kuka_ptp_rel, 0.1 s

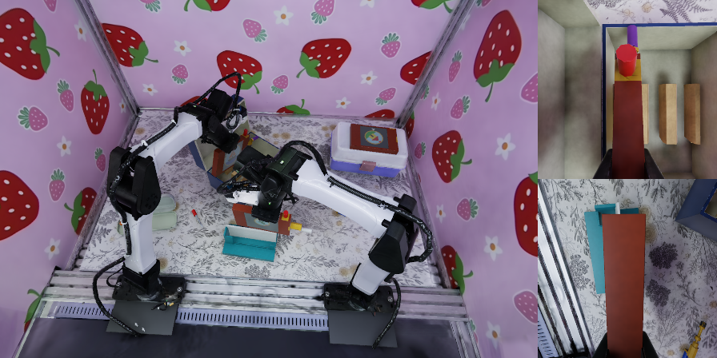R joints 60 93 92 -78 -2 -21, 165 -20 209, 7 18 -98, 98 -19 4, 20. L joints -23 114 102 -51 4 11, 440 101 158, 37 -23 -90, -58 -82 -3, 20. Camera -194 -42 911, 56 1 -83, 4 -100 1

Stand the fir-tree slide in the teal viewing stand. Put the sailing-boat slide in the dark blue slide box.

R: PTP_REL {A1 0.16, A2 0.10, A3 -0.23, A4 0.53, A5 -0.10, A6 -0.35}
R: GRIP(0.0)
L: PTP_REL {A1 0.03, A2 0.13, A3 0.18, A4 -0.06, A5 0.01, A6 0.03}
L: GRIP(0.0)
